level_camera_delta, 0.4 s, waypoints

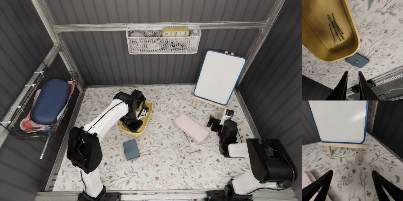R 376 800 495, 18 35 92, 96 13 -23, 90. L -112 752 407, 0 100 -1, 76 -1 -65, 22. Camera 890, -2 78 62, 100 2 0

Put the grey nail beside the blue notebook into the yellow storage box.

R500500500500500500501 L524525377498538501501
